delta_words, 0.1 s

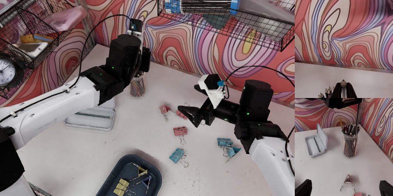R 136 507 313, -76 32 57, 61 2 79, 93. L -21 449 473, 27 33 91, 96 0 -28, 6. Camera 722, 0 85 53, 100 0 0

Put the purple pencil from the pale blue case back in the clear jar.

R tipaway 0 open 1 L left 2 down 12 away 2 tipaway 0 close 6
